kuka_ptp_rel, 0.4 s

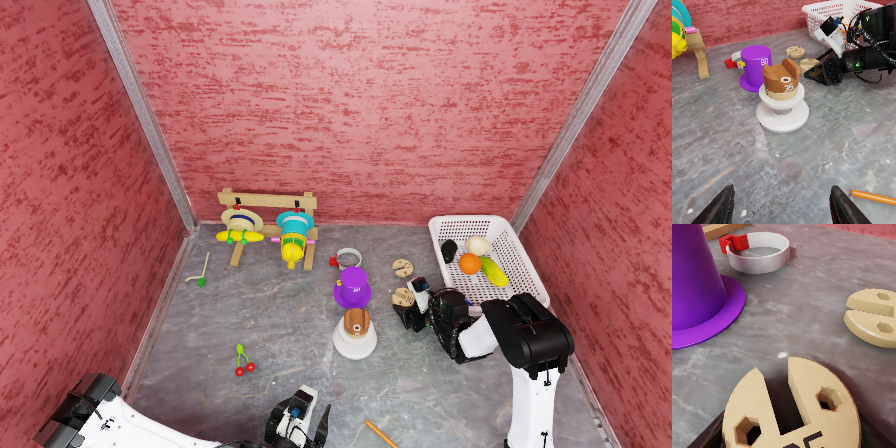R joints 13 121 40 55 -22 -9, 432 -142 13, 72 55 -42, 60 -80 0, 66. L joints -106 53 30 -45 -68 -66, 105 108 171, 85 -39 -34, -43 -90 -2, 54. Camera -97 72 888, 69 0 -72, 1 -100 2

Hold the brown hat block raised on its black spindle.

R: PTP_REL {A1 0.19, A2 -10.68, A3 -0.44, A4 -11.28, A5 -1.94, A6 -1.58}
R: GRIP(52.8)
L: PTP_REL {A1 27.39, A2 -9.15, A3 -10.57, A4 34.20, A5 26.59, A6 38.70}
L: GRIP(85.1)
